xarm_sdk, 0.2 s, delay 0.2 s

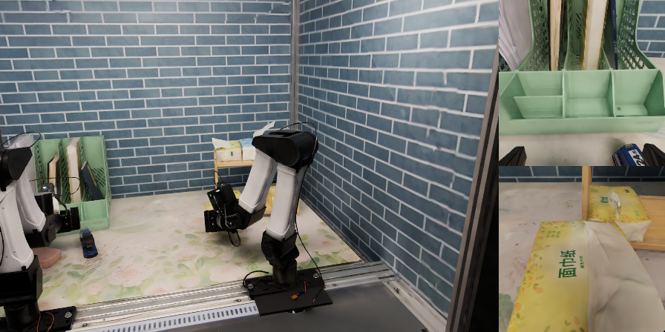R 298 -192 70, 92 -2 -39, -1 -100 2, 77. L 367 314 105, 97 7 -22, 7 -100 1, 93. Camera -765 -41 581, 93 -21 -30, -23 -97 -1
right.set_servo_cartesian([297.5, -192.1, 69.9, 177.2, -67.2, 1.8])
right.set_gripper_position(702)
left.set_servo_cartesian([366.9, 314.0, 105.0, 177.4, -77.4, 6.8])
left.set_gripper_position(850)

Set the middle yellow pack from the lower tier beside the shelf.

right.set_servo_cartesian([313.4, -143.0, 60.5, 178.4, -69.1, 1.2])
right.set_gripper_position(492)
